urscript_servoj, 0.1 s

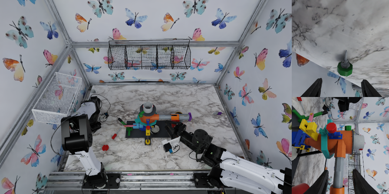R joints 52 50 24 19 5 -87, 218 -53 238, 69 72 -13, 12 6 99, 46. L joints 9 105 71 -59 -23 54, 293 422 60, -11 38 -92, -73 -66 -19, 65. Camera -114 60 881, 63 0 -77, -1 -100 0
servoj([0.9051, 0.8735, 0.4165, 0.3317, 0.0913, -1.5201]) # right
rq_move(128) # right
servoj([0.1623, 1.8293, 1.2333, -1.0307, -0.3979, 0.9437]) # left
rq_move(74) # left

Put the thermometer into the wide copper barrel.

rq_move(127) # right
servoj([0.1693, 1.8476, 1.2461, -1.0719, -0.3984, 0.9518]) # left
